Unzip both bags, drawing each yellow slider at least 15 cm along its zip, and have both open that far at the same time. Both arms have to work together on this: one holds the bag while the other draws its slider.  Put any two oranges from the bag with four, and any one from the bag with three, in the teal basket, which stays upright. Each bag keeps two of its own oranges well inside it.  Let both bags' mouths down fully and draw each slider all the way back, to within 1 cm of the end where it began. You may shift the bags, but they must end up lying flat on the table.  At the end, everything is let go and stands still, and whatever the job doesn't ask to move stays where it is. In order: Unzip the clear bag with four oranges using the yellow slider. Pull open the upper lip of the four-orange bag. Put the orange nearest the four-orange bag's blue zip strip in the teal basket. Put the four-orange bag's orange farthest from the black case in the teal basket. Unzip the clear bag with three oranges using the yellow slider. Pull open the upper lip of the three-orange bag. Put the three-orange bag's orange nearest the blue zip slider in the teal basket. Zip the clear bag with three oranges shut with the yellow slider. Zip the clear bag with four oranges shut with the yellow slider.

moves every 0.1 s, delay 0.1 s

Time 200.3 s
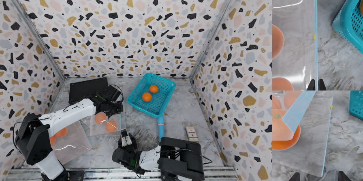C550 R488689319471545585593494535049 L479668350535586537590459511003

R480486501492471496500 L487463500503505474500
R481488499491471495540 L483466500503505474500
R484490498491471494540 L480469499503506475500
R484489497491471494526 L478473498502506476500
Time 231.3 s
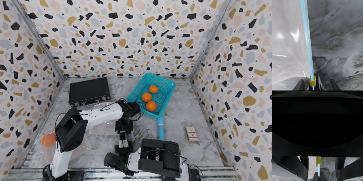C550 R487695320493531595600498507004 L488691320500599483600501507031

R501500496500500500509 L497456516502499501500
R503498492 L494457511503498503500
R503497492 L491472504501498504500
R497492485500499499500 L488471497503495505500
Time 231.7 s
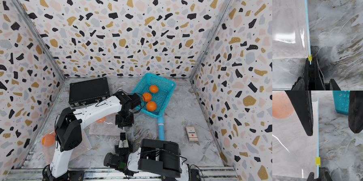C550 R487696319494532595600499507013 L490677324502599485600499509031

R491485478501498499500 L486467493507491506500
R489482479501498500500 L488465494509490505500
R483480479502497500500 L481463501512489503500
R479482481502496498500 L473466506513489502500
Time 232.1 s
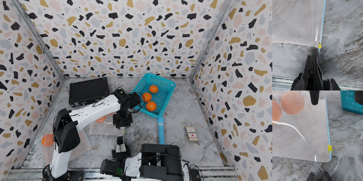C550 R481693312488533594599500512013 L486671321498599487598504517031

R472482480503495498500 L464471510513488503500
R481486486503496497500 L469481510511491504500
R481489486503496496500 L466486514511491504500
R480492485503495495500 L463489516511491504500
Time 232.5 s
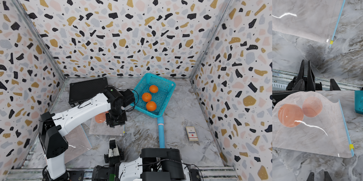C550 R472688306482533593598503518013 L478664321497600494596505527031

R470489481503494495500 L455487518512489504500
R477493484503495495500 L465486519512492502500
R477494484503495494500 L466485519513492502500
R476495484503494493500 L464486519513492502500
